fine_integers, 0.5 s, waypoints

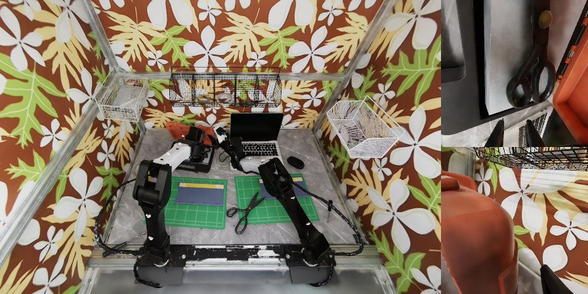R 582 109 144, 73 67 12, 65 -74 18, 49. L 465 166 86, 45 -18 -88, 89 -1 46, 24. Camera -115 68 878, 63 -1 -78, 0 -100 1
58243,10879,14441,-16464,-8277,-20036,4897,46464,16624,8602,19365,18387,2913,2368

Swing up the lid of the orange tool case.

58003,11083,14741,-16296,-8399,-19997,4834,46493,16617,8619,19360,18367,2901,2336
